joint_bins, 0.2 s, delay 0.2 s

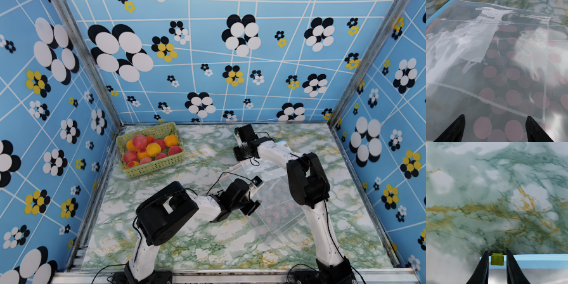R joints 25 137 107 -27 3 5, 533 -67 17, 50 16 -85, 33 -95 1, 19. L joints -53 116 56 25 2 2, 303 -99 36, 47 -66 -58, -82 -57 0, 68. Camera -108 61 884, 64 0 -77, -1 -100 -1

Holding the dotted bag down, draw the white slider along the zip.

130 117 110 135 122 119 12 128 128 128 129 128 128 188
